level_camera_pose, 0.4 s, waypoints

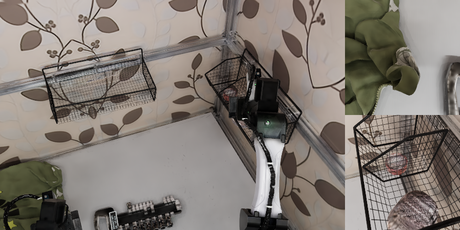R 225 723 702, -3 55 83, 100 0 3, 93. L -376 995 430, -20 80 56, 94 1 33, 93. Camera 1162, -1 74 67, 100 1 0
R556681425497555583600500503093 L406749358480580556594501533093

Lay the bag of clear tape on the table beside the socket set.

L406748358479580557594501533093
